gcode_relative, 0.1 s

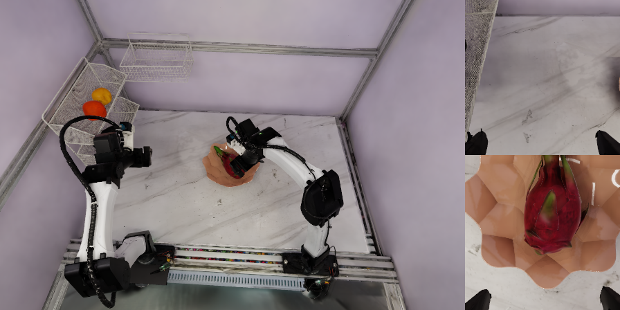R 328 -44 155, 20 22 -95, 74 -67 0, 92. L 295 342 262, 76 0 -66, 0 -100 0, 88. Camera -182 -20 975, 56 2 -83, 5 -100 1

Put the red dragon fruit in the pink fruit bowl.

T1 G91 G1 X-0.3 Y-0.4 Z-0.7 A0.0 B0.0 C0.0 S92.6
T2 G91 G1 X0.0 Y0.0 Z0.0 A0.0 B0.0 C0.0 S89.6
